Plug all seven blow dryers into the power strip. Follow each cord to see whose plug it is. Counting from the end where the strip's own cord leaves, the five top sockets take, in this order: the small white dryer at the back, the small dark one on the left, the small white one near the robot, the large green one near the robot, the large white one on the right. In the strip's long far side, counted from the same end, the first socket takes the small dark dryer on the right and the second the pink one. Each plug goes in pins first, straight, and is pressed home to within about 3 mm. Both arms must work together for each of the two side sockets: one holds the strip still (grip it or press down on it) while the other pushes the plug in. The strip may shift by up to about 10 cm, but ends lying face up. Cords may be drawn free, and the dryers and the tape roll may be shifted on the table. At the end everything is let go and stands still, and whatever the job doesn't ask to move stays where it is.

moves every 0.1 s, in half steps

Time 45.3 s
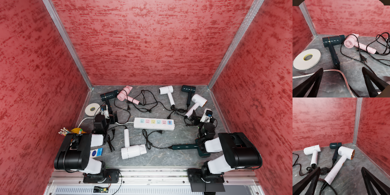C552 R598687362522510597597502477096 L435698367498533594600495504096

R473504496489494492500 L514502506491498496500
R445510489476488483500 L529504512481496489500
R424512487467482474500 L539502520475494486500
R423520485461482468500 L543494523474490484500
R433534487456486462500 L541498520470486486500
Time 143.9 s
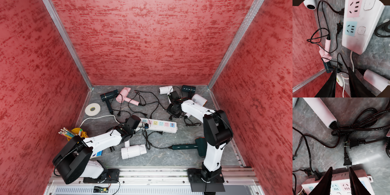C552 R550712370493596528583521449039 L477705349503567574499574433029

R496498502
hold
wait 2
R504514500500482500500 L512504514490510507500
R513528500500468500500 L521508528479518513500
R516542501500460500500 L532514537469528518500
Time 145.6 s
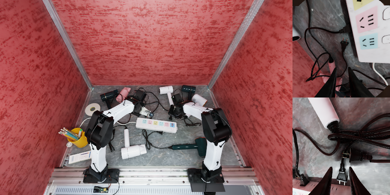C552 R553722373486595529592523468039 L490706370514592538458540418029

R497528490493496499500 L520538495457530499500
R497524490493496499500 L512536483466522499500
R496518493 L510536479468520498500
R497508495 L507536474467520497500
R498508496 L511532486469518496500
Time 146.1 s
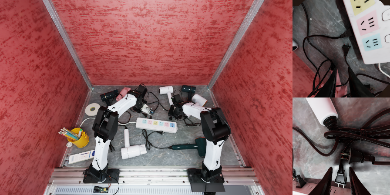C552 R553724372486595527592522469039 L494708374519595523448530420029

R500508496 L505532484473514496500
R498508496 L504532480474512497500
R498508496 L505530479473512496505
R498508496 L509528487475512495500
R500508496 L508530485475512495500
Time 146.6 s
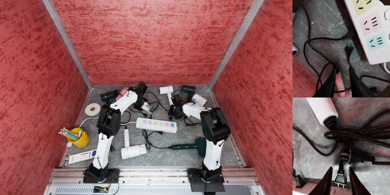C552 R553724372486595527592522469039 L496709377522596516444526421033

R500508496 L503532479476510496500
R500508496 L500530473479508497500
R500508496 L499528471481506498500
R501508497 L498526474483504497500
R501508497 L499526476483502497500
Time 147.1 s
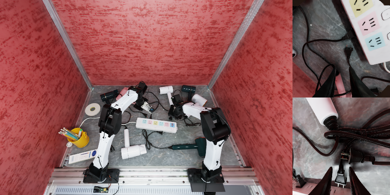C552 R553724372486595527592522469039 L497709376523597511442523422033

R500508496 L498526479486502498500
R498508496 L497522481487502497500
R498508496 L498516487491502500500
R500508496 L499510489493500499500
R501508497 L499508494
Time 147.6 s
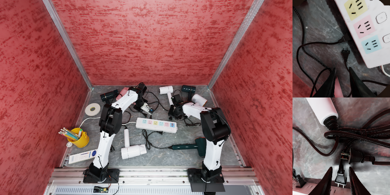C552 R553724372486595527592522469039 L496712374525597506441520421033

R501508497 L501504497
R500508496
R498508496
R498508496
R501508497497500499462
R501508497497500499462
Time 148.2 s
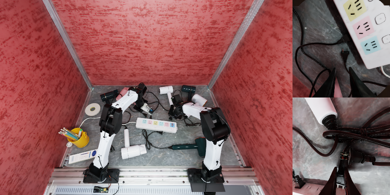C552 R553724372486595526592522469017 L496712374525597504441519421033

R501502497500500500483
R501498497500500500485
R501496497500500500485
R503498496500500500485
R501498497
R501498497
R501498497
R501498497
R501498497
R501498497
R501498497
R501498497
R501498497
R501498497
R501498497
R501498497
R503498496
R503498496 L499516498
L500534496
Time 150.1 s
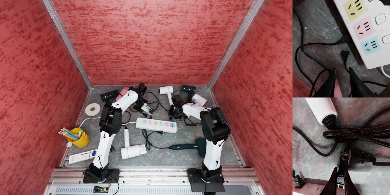C552 R553724372486595527592523469016 L496713374525597505441519421034

L499534494
L499538494
L504534498
L504532498
L503532496
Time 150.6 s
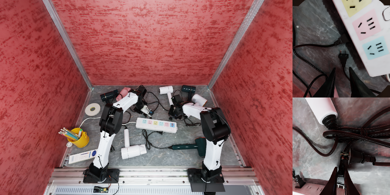C552 R553724372486595527592523469016 L496718373525597505441519421034

L502530499
L503530496
L502532495
L501532493
L500532496
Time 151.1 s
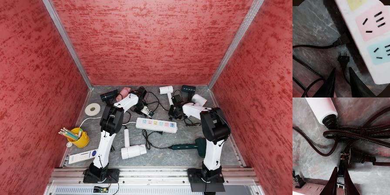C552 R553724372485595527592523469016 L496722374525597505442519421034

L500528496
L500522496
L499516494
L499512494
L498512492
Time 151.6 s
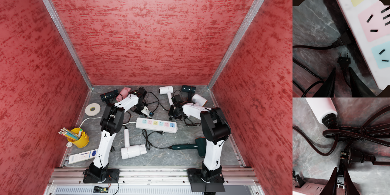C552 R553724371486595526592523469016 L497723374525597505442520421034

L498512492
L498510492
L500506496
L500506496
L500506496
L500506496
L500506496
L500506496
L500506496
L500504496
L500504496
L500504496
L500506496501502502466
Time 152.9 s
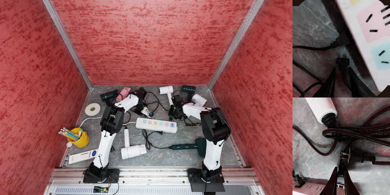C552 R553724371486595526592522469016 L496724373525597505442519421024

L500506496501502502466
L502502499501502502485
L502502499501502502485
L502502499501502502485
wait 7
L493492504
L486482507
L470480515
L456478524
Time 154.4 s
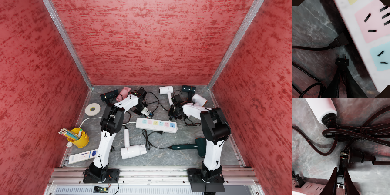C552 R553724371486595526592522469016 L496725373525597504442518421015

L442478531
L437476539
L441476539
L454476532
L464478522501506497490
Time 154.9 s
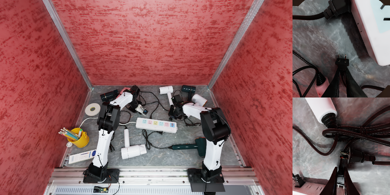C552 R553724371486595526592522469016 L485724379523597505443518420015

L471482519
L475484517
L479486517
L481484516
L488482513
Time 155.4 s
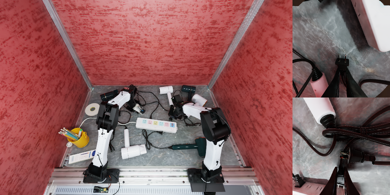C552 R553724371486595526592522469016 L480725381523597505442517420015

L494486510
L498492510
L500496509
L500496509
L499496507
L498496505
L499496507
L498496505
L498496505
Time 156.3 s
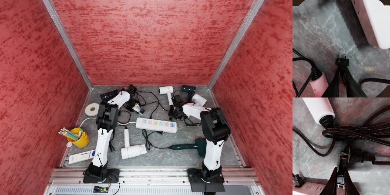C552 R553724371486595526592522469016 L480725381524597504442518421015

L498496505
L498496505
L498496505
L498496505
L498496505
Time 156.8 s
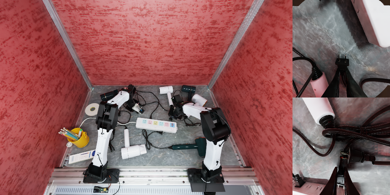C552 R553724371486595526592522469016 L480725381525597504441519421015

L500496504
L500496504
L499496503
L501496502
hold
L500496500
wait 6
L500496500501500502517
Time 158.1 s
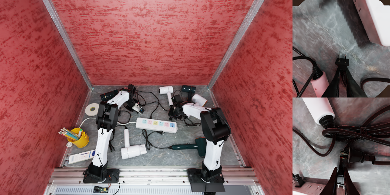C552 R553724371486595526592522469015 L480725382525597504441519421015

L500498500501500502517
L500496500501500502515
L499500494
L497500495
L499500494
L496476493
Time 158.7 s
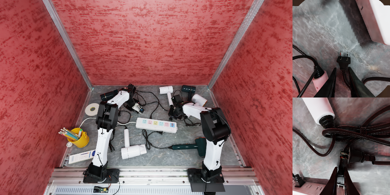C552 R553724371486595526592522469015 L480724383525597505441520422031

L492452493
L491430487504496503500
L498410483512494501500
R498484501 L503414474520490504500
R498468501 L505430466522486504500
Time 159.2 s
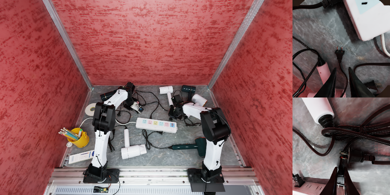C552 R553724371486596525593522469015 L477715379521597509443519420031

R490448503 L512456467525482505500
R481430507502498499490 L518474473527482504500
R472418512 L517478480531478500500
R463416512506496499490 L516474487535478498500
R449426510507494496490 L517468489540476495500
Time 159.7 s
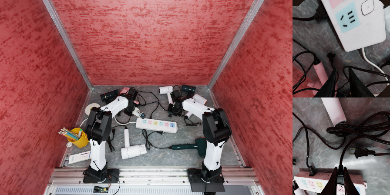C552 R549714372485596524593522470015 L477713368514597518447523418031

R439438508506492495490 L521462492543474492500
R425460511505492493490 L521462489544472489500
R417482513504492491490 L521462489546470486500
R442508509502496490490 L519466502538476487500
R444526508499496489490 L520464499540474482500
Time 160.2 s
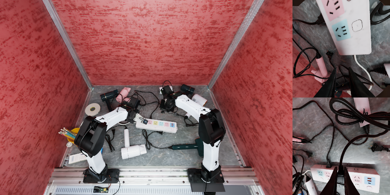C552 R534704373485595527595521479015 L479711360510591540458540419031

R440526510499496489490 L521462496544472480500
R448516517503496492490 L517468494536476482500
R433512518506494495490 L522460491539476476495
R429512515505492493490 L523456493546472470495
R442514518505496493490 L518464491538476474500
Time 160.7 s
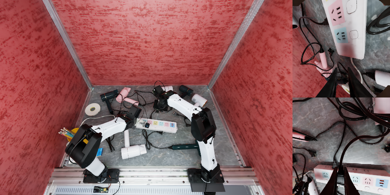C552 R522704375487595527597518483015 L481709353509583556470555422027

R432516516507494492490 L523458488540474469500
R431518514505494493490 L523452493543472465500
R444516517505494493490 L519458493537476468500
R445530514506496495490 L518460504529482474500
R455540509504496494490 L513462522522486478500
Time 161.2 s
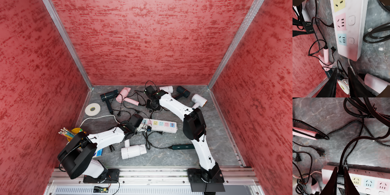C552 R511705376487595528598516488015 L483707349510572568483569429027

R463538512504498494490 L511468521516490483500
R467542514504498496490 L510476515513494487500
R472540512505500497490 L509478513512494487500
R475538513505500497490 L508480512510496488500
R476532514506500499490 L508484507507498492500
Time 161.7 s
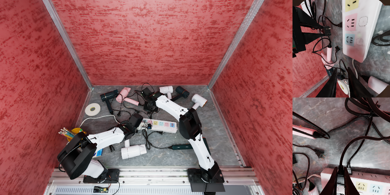C552 R508710376490596526598514488015 L484704351511568572490573433027

R475532517507500501490 L506490504
R475530517507500501490
R473532518507500501490
R472536516507500501490 L501504497
R471536514507498501490 L499504498
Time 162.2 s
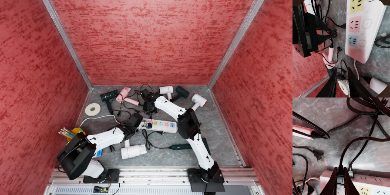C552 R506713377490596527598514488015 L484703352512567574491575434027

R474530515507498501490
R478526513507498501490
R480524514507500501490
R479522513507500501490
R481522512507500501490
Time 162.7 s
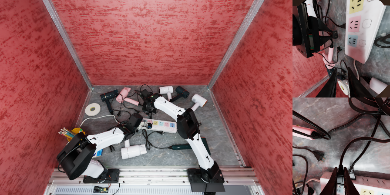C552 R505714377490596528598514488015 L484703352512567574491575434027

R483522511
R485520510
R492514506
R497508504
hold
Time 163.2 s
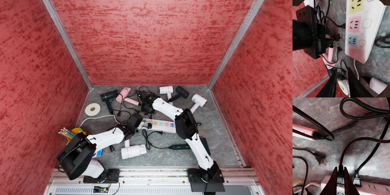C552 R502716378489595530598515489015 L484703352512567574491575434027

R505500502
R506500499
R506500499
R506502499
R506502499
R505502497
R505502497
R505500497
R504498500
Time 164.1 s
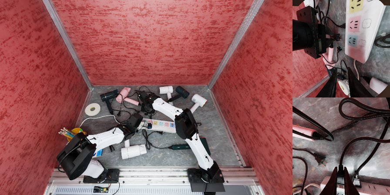C552 R503717378489595530598515489015 L484703352512567574491575434027

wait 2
R498506496497502504490
R496514496496504504490
R494512496496504506490
R490512498497504508490
R489516496499502507490
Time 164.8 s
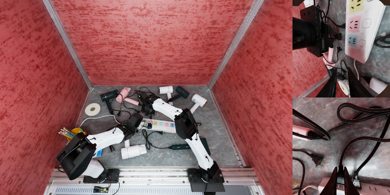C552 R503719378490595529598514486015 L484703352512567574491575434027

R489516496498500505490
R487512497499500507490
R487510502499500507490
R488510499499500507490
R488510499
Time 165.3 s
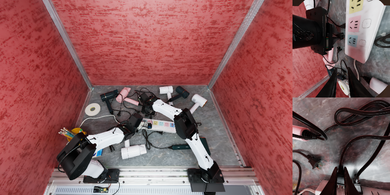C552 R504721377490595529598515486015 L484703352512567574491575434027

R490508498
R490504498
R490504498
R490502498
R490502498
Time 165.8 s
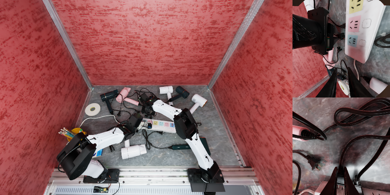C552 R503722377489595529598516486015 L484703352512567574491575434027

R492502497
R493502499
R495502498
R497502499
hold
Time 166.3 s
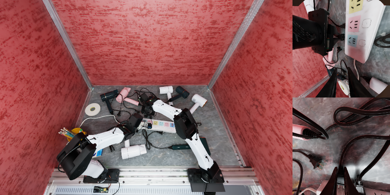C552 R502722377487595529597518486015 L484703352512567573491574434027

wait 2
R497504499502498499490
R496508500504498498490
R495510498
R496512496
R496512493
R499510494
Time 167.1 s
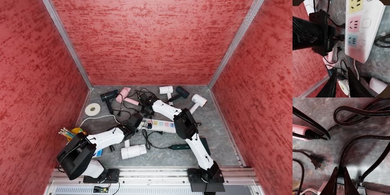C552 R501722378486594530597519486015 L484703352512567573491574434027

R499510494
R501510493
R501510493
R502510495
R501506497
